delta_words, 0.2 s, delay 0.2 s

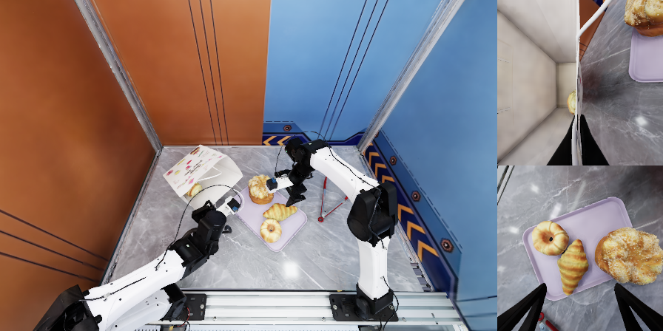R 131 664 408, -38 91 -14, -39 -2 92, 93. L -149 631 350, -17 33 93, 45 87 -22, 2. Camera 793, 0 76 64, 100 0 0

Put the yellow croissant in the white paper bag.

R right 22 down 21 near 2 tipnear 4 ccw 9 tipleft 4 open 1 L down 1 tipaway 0 close 2
